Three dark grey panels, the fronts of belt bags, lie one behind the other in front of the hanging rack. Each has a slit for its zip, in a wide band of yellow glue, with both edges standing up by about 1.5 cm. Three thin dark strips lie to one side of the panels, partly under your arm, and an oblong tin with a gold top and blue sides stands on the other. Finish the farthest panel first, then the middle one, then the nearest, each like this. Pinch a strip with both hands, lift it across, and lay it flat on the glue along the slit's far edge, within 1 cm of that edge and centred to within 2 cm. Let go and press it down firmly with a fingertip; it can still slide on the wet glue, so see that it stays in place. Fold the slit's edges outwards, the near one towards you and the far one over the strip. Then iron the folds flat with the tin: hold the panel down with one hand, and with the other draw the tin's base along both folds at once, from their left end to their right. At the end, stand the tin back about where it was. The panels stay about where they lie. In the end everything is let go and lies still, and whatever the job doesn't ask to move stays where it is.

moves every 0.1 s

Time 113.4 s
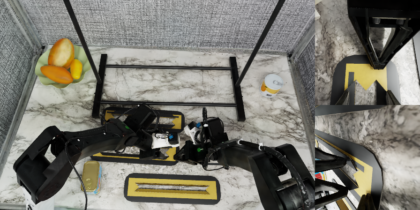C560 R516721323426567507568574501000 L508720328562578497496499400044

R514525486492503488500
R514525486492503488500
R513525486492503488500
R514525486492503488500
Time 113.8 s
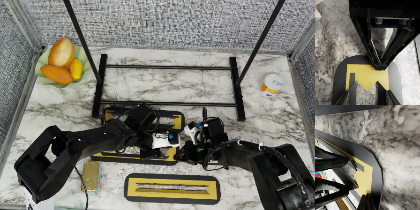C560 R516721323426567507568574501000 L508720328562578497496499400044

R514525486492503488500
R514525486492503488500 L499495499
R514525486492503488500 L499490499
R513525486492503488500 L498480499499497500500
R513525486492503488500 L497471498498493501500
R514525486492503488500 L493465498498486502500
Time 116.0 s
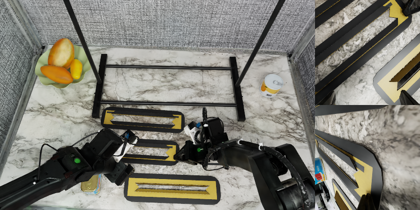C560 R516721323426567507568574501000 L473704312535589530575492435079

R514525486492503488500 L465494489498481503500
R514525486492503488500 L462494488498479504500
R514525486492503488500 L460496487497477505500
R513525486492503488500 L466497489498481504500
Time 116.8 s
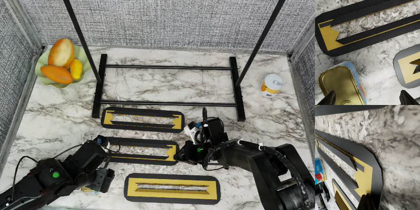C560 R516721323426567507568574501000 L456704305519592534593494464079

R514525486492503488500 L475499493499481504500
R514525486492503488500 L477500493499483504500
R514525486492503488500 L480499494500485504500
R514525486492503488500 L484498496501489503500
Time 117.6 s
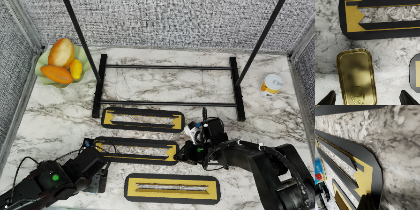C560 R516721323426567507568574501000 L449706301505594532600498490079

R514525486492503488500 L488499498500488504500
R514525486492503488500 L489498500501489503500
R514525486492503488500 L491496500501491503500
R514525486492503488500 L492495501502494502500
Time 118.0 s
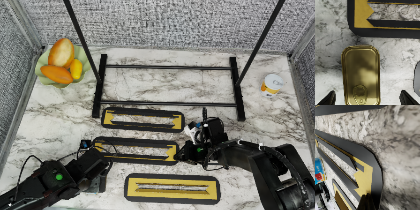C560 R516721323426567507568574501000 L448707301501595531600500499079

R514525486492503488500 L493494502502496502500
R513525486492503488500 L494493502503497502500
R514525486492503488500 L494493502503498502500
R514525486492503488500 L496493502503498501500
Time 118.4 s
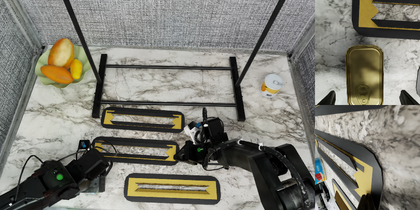C560 R516721323426567507568574501000 L446707301498595532600502501079

R514525486492503488500 L498493502
R514525486492503488500 L500494502
R514525486492503488500 L501496502
R514525486492503488500
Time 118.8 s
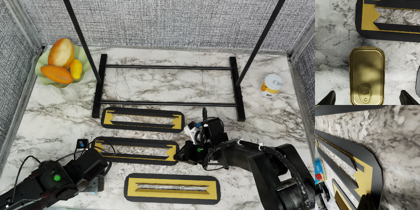C560 R516721323426567507568574501000 L446705301498594534600501502079

R514525486492503488500
R513525486492503488500
R514525486492503488500 L501505501
R514525486492503488500 L501510501
R514525486492503488500 L500519502
R514525486492503488500 L498526502
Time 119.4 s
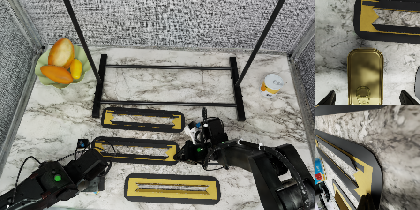C560 R516721323426567507568574501000 L446707302499594534600501502079

R514525486492503488500 L497530502
R514525486492503488500 L499526503
R514525486492503488500 L500522504
R513525486492503488500 L500518503
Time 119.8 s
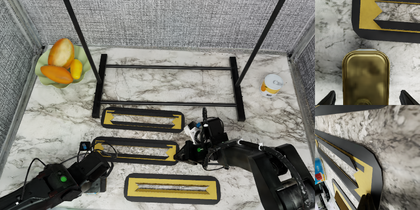C560 R516721323426567507568574501000 L446712302498594534600501502079

R514525486492503488500 L499518502
R514525486492503488500 L498517501
R514525486492503488500 L497515500
R514525486492503488500 L497515500
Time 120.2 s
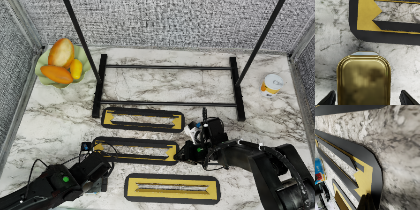C560 R516721323426567507568574501000 L447715303499594535600501502079

R514525486492503488500 L497516500
R514525486492503488500 L496515499
R514525486492503488500 L496512498
R514525486492503488500 L496510498498500501492
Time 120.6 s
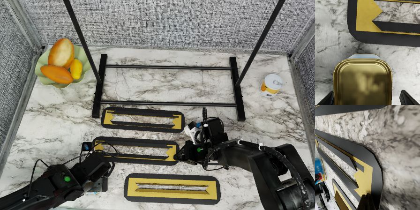C560 R516721323426567507568574501000 L447717304499594535600500502078

R514525486492503488500 L496509498497500501492
R514525486492503488500 L496510497497500501484
R514525486492503488500 L496509497497501501484
R514525486492503488500 L497508496498501501484
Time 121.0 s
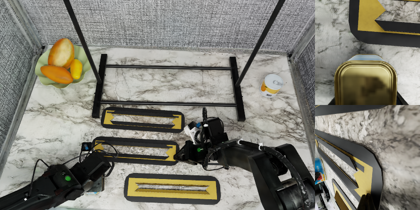C560 R516721323426567507568574501000 L446718304498594534600501503056

R514525486492503488500 L499505497498501500484
R514525486492503488500 L500503498499501500484
R514525486492503488500 L500503498499500500484
R514525486492503488500 L500503498499500500492
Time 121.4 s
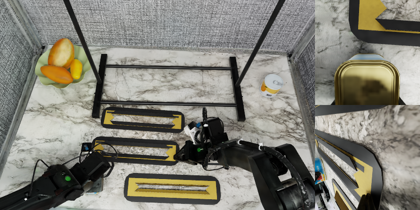C560 R516721323426567507568574501000 L446718303498594534600502502054

R514525486492503488500 L500503498499500500492
R514525486492503488500 L500503498499500500492
R514525486492503488500 L500503498
R514525486492503488500 L500503498
R514525486492503488500 L500503498
R514525486492503488500 L500503498
R514525486492503488500 L500503498
R514525486492503488500 L500503498
R514525486492503488500 L500503498
R514525486492503488500 L500498498
R514525486492503488500 L500493498
R513525486492503488500 L500481499499501500490
R514525486492503488500 L501469501499503500490
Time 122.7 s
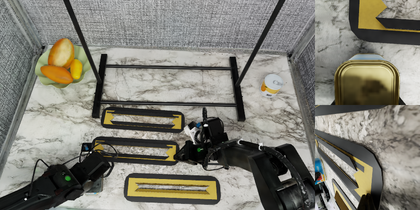C560 R516721323426567507568574501000 L445718302497595532600503501054

R514525486492503488500 L503462510500509499490
R514525486492503488500 L507458521503515498490
R514525486492503488500 L510465533505521498490
R514525486492503488500 L513473540505525498490
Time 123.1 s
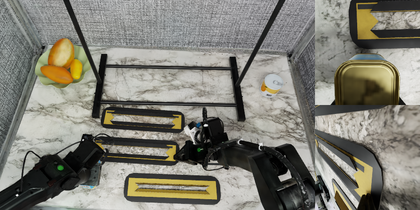C560 R516721323426567507568574501000 L445710308501595530600502490054

R514525486492503488500 L513480535505522499490
R514525486492503488500 L517485540506523498490
R514525486492503488500 L520485545507525496490
R514525486492503488500 L520484545508521495490
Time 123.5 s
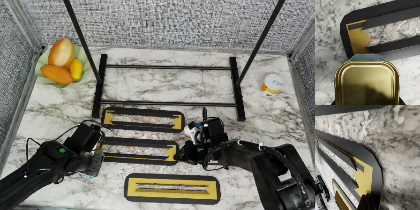C560 R516721323426567507568574501000 L446711314505596526596503473054

R514525486492503488500 L520487544510522494490
R513525486492503488500 L520489539510523494490
R514525486492503488500 L518491535509520495490
R514525486492503488500 L517492530509516495490
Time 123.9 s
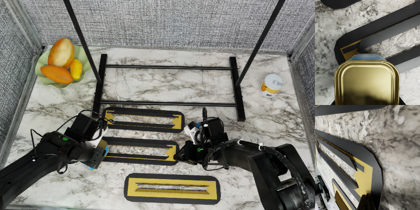C560 R516721323426567507568574501000 L447714323511596525589501454053

R514525486492503488500 L516491526510513495490
R514525486492503488500 L515491523510510495490
R514525486492503488500 L512493519508506495490
R514525486492503488500 L510496515507504496490
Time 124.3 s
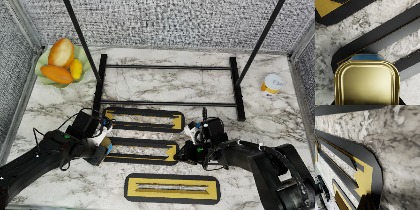C560 R516721323426567507568574501000 L449716326515595527585502447053

R514525486492503488500 L508498513506502496490
R514525486492503488500 L507498511505501496490
R514525486492503488500 L507497511505501496490
R514525486492503488500 L506498509504501497490
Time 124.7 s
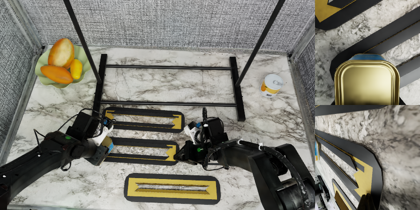C560 R516721323426567507568574501000 L450717327517594529584501446053

R514525486492503488500 L505498507503500498490
R514525486492503488500 L504497506
R514525486492503488500 L503497505
R514525486492503488500 L503497504
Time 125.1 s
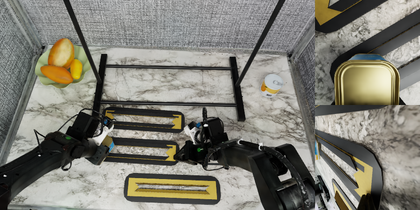C560 R516721323426567507568574501000 L450717328518594530584502446053

R514525486492503488500 L503497504
R514525486492503488500 L503497504
R514525486492503488500 L503497504
R514525486492503488500 L502497503
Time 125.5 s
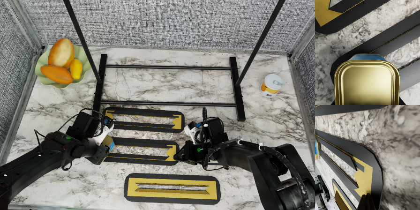C560 R516721323426567507568574501000 L451717328518594530584502446053

R514525486492503488500 L502497503
R514525486492503488500 L502497502
R514525486492503488500 L502497502
R514525486492503488500 L502497502
R514525486492503488500 L502497503
R514525486492503488500 L502497503
R514525486492503488500 L502498502
R514525486492503488500 L501498502
R514525486492503488500 L501498502
R514525486492503488500 L501498502
R514525486492503488500 L501498502
R514525486492503488500 L501498502
R514525486492503488500 L501498502
R514525486492503488500 L501498501
R514525486492503488500
R514525486492503488500
R514525486492503488500
R514525486492503488500 L499502499500501500490
R514525486492503488500 L498506496499501501490
R514525486492503488500 L495515491496500502490
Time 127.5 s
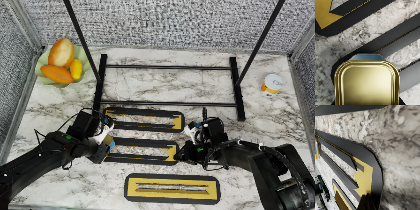C560 R516721323426567507568574501000 L451716329518593531584501446053

R514525486492503488500 L492523485493500504490
R514525486492503488500 L490528481491500505490
R514525486492503488500 L489530478490500505490
R514525486492503488500 L494530475489501505490
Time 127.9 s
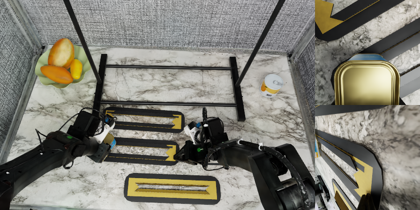C560 R516721323426567507568574501000 L452717331519592533584502446053

R514525486492503488500 L498529472488501506490
R514525486492503488500 L506526470487501505490
R514525486492503488500 L515525469487502505490
R514525486492503488500 L520524469487502505490
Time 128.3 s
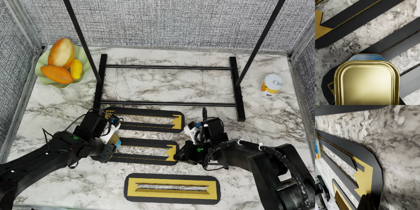C560 R516721323426567507568574501000 L456717331520592533583502444053

R514525486492503488500 L520522470487501504490
R514525486492503488500 L519524472487499505490
R514525486492503488500 L518526474488498505490
R514525486492503488500 L518527475489498506490
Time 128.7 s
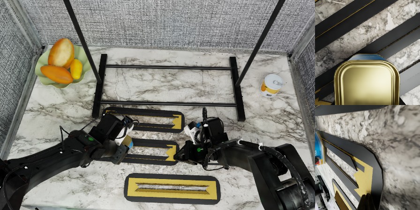C560 R516721323426567507568574501000 L468717329522592531582500442053

R514525486492503488500 L517528475489498507490
R514525486492503488500 L517530476489498507490
R514525486492503488500 L517531476489498507490
R514525486492503488500 L515533476489498507490
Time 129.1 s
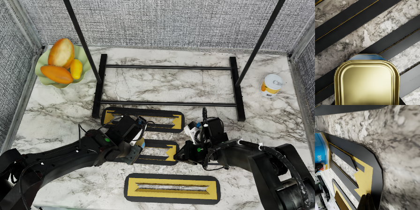C560 R516721323426567507568574501000 L480717329522592532582501442053

R514525486492503488500 L515531475489498507490
R514525486492503488500 L515528475489498508490
R514525486492503488500 L515527475489498508490
R514525486492503488500 L513528475489498509490
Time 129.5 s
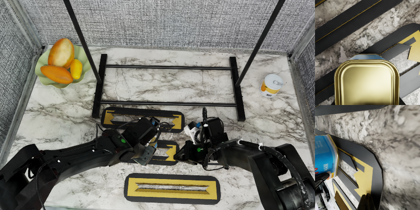C560 R516721323426567507568574501000 L491717329523592532582500442053

R514525486492503488500 L512529476489498509490
R514525486492503488500 L510529477490498510490
R514525486492503488500 L507530478490498510490
R514525486492503488500 L500531478490499510490
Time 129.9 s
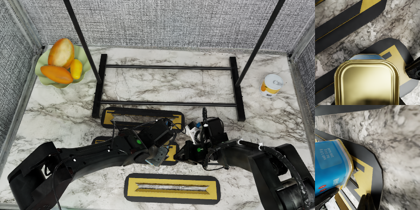C560 R516721323426567507568574501000 L501717328523592532582499443053

R514525486492503488500 L495532479490499510490
R514525486492503488500 L492533480490499511490
R514525486492503488500 L492534480491499511490
R514525486492503488500 L491535479491500511490
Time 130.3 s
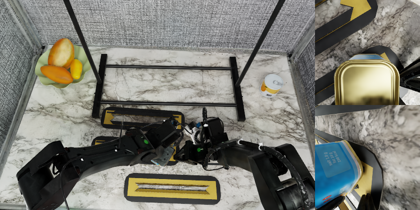C560 R516721323426567507568574501000 L506717328523592532583499444053

R514525486492503488500 L489535479491500511490
R514525486492503488500 L486536480490500511490
R514525486492504488500 L487536480490500511490
R514525486492503488500 L488536479490500511490
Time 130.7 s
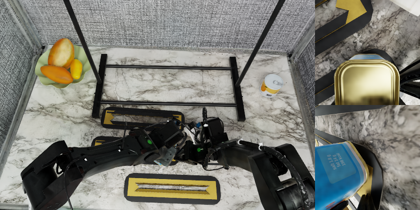C560 R516721323426567507568574501000 L508717328523592532583499444053

R514525486492503488500 L487537479490500511490
R514525486492503488500 L484537479490501511490
R514525486492503488500 L482537479490501511490
R514525486492503488500 L481537479490501511490
R514525486492503488500 L481537479490501511490
R514525486492503488500 L500500500500500500490
R514525486492503488500
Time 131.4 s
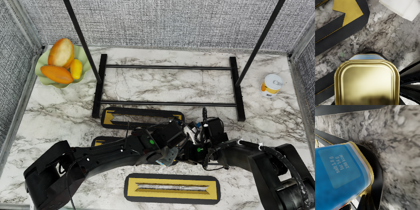C560 R516721323426567507568574501000 L509717328524592532583498444053

R514525486492503488500
R514525486492503488500 L499502499
R514525486492503488500 L498502500
R514525486492503488500 L498502500
R514525486492503488500 L498502500
R514525486492503488500 L498502500
R514525486492503488500 L498502500
R514525486492503488500 L498502500
R514525486492503488500 L498502500
R514525486492503488500 L498502500
R514525486492503488500 L498502500
R514525486492503488500 L498502500
R514525486492503488500 L498502500
R514525486492503488500 L498502500
R514525486492503488500 L498502500
R514525486492503488500 L498502500
R514525486492503488500 L498502500
R514525486492503488500 L498502500
R514525486492503488500 L498501500
R514525486492503488500
R514525486492503488500 L499502500
R514525486492503488500 L499501499
R514525486492503488500
R514525486492503488500
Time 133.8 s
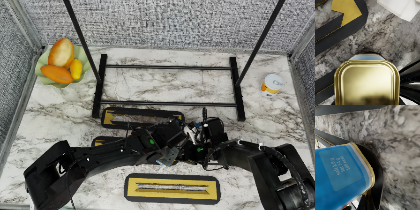C560 R516721323426567507567574501000 L509717328524592532583498444053

R514525486492503488500
R514525486492503488500
R514525486492503488500
R513524487492503488500 L498497499
R513523487492503489500 L496493500
R511520489493503490500 L491483499500499501490
R509516491494503491500 L487473499499497501490
R507513493495502492500 L475465493499493501490
R506510495496502493500 L468458490500488499490
R506510495496502493500 L475459494502489497490
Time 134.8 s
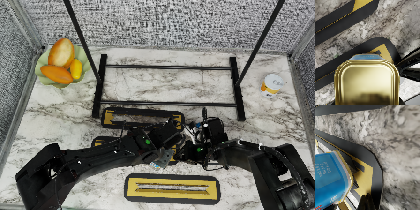C560 R516721323426567507567574501000 L503713325518593531586500448053

R504507496497502494500 L471465494502488497490
R503504497498501495500 L466475492502488498490
R502502498498501495500 L459481488501487499490
R502498499498501496500 L455480487501487498490
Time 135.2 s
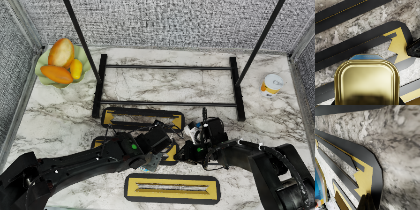C560 R516721323426567507568574500000 L494709321514594532590501456053

R502494499499501496500 L457478490503487497490
R501491500500501496500 L458480490503488497490
R501487501500501496500 L458483490503488497490
R500483503501501497500 L457487489502488498490
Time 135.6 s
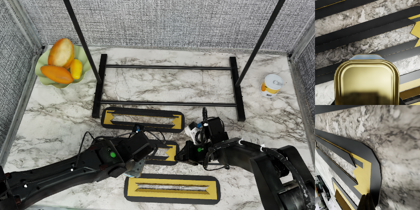C560 R517720322428569505569572498000 L479707315511594534594501467053

R499481503 L456489489502489498490
R499483502 L456490488502489499490
R499487501 L456492487502489499490
R499489502 L457494487502488499490
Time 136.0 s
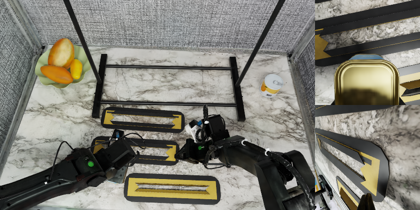C560 R517717322428569506569572498000 L466706309507593535597501477053

R499491502 L456498487502487499490
R498491503 L456502487502486500490
R498491503503500498500 L460503488501486500490
R498491504503500498500 L472501493501490500490
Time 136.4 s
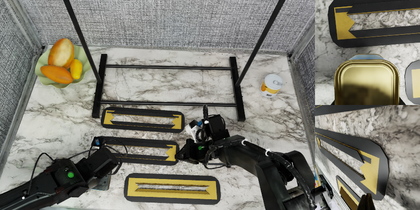C560 R517717322428570505570572497000 L453708304503594535599502488053

R498491504503500499500 L479503496502490500490
R498491504503500499500 L483505498502491500490
R498493504 L483507498502490500490
R499496502 L486505500503491499490
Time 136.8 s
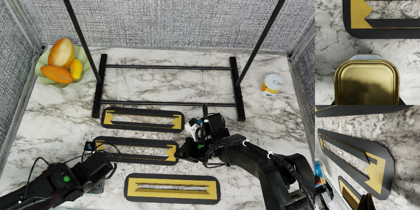C560 R517715323429570507570572500000 L448712301498594534600504496053

L491503502504493498490
L495502504504495497490
L498502505504496497490
L499502506504497498490
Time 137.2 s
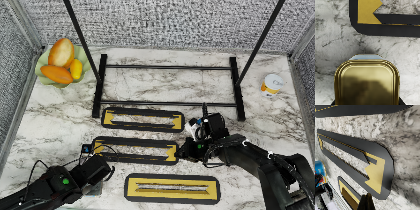C560 R517715323429570507570571499000 L446715301497594534600503499053

L500500506503497498490
L500501506503498498490
L499502505503498499490
L498502504
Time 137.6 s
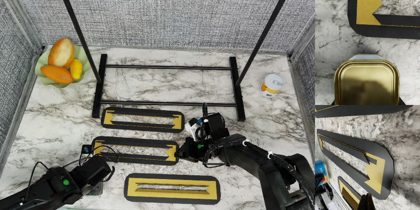C560 R517715323429570507570571499000 L446717301498594535600502500053

L498499504
L499497504
L499496504
L499497504
L499497504
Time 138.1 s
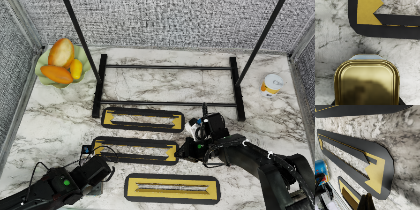C560 R517715323429570507570571499000 L446717301498594535600502500053

L499497503
L499497502
L499497502
L500497501
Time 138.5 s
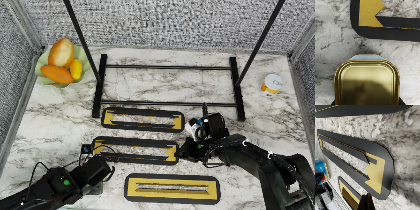C560 R517715323429570507570571499000 L446717302497593536600503501053

L500498501
L501498500
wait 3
L500502500
L501505500
L501508500
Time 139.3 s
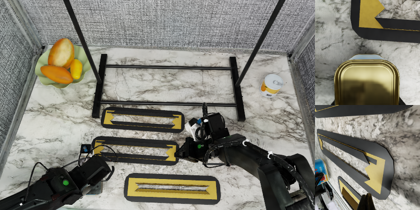C560 R517715323429570507570571499000 L446716302498593537600502502053

L501509500
L499509499
L499507499
L499506499499500501524
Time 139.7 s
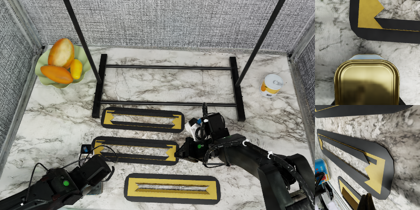C560 R517715323429570507570571499000 L446717303498593538600501502057

L499506499499500501524
L499506498499500501516
L498507496
L497506495497500501500
